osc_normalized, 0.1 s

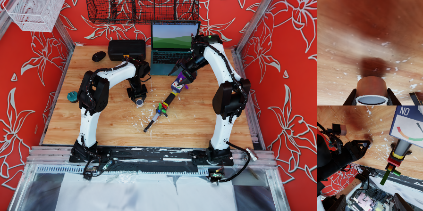R 333 -107 208, -18 68 -71, -48 -69 -54, 62. L 298 80 36, -26 -8 -96, 32 -95 -1, 40. Camera -154 -33 869, 46 0 -89, 2 -100 1

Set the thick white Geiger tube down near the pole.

[0.000, 0.000, 0.000, 0.000, 0.000, 0.000, -0.29, 0.009, -0.002, -0.020, 0.000, 0.000, 0.000, 0.27]
